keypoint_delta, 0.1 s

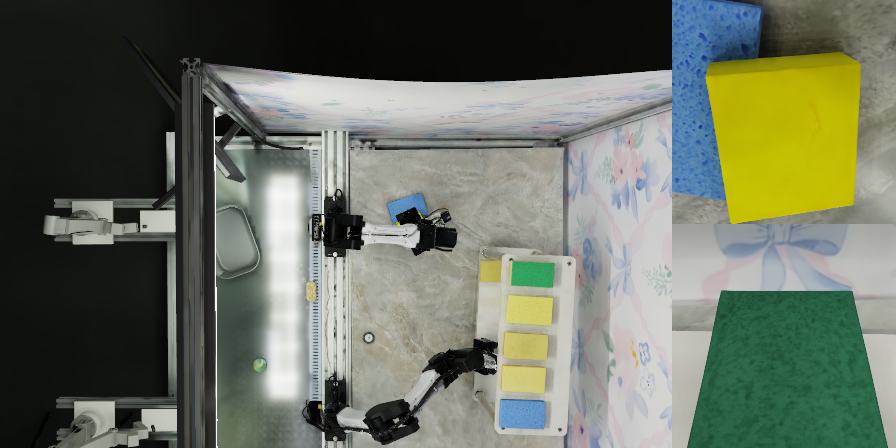R 521 1886 -450, 92 38 -1, -1 0 -100, 56. L 238 1909 -57, -2 100 8, 45 8 -89, 93. Camera 2005, 0 100 -2, 100 0 0

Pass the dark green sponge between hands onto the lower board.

R523512497502498452500498534 L500509501505500501502501500
